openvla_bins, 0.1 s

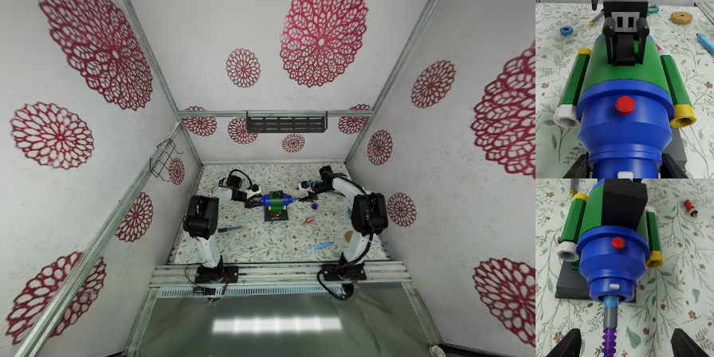R 183 91 894, -82 33 47, -7 -87 49, 66. L -40 127 900, 90 24 35, 5 76 -65, 51. Camera 878, 0 -65 -76

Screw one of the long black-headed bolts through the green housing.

149 125 134 126 141 126 183 128 128 128 128 128 128 27
